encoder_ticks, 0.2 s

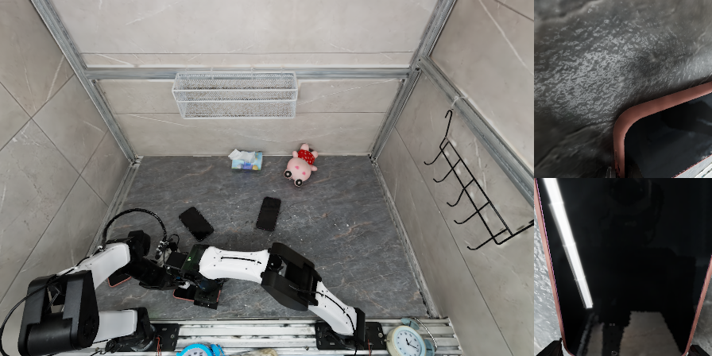R joints 74 130 104 -66 0 -7, 123 106 26, -1 -3 -100, 98 -17 -1, 72. L joints 8 77 31 -54 27 22, 144 249 17, -10 -47 -88, -18 -86 48, 13. Camera -117 -57 888, 64 -1 -77, -1 -100 0
2889,3523,3226,1299,2052,1971,72,2136,2920,2398,1432,2355,2298,13

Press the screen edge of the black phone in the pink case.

2888,3521,3227,1300,2051,1972,72,2130,2942,2362,1486,2316,2309,12
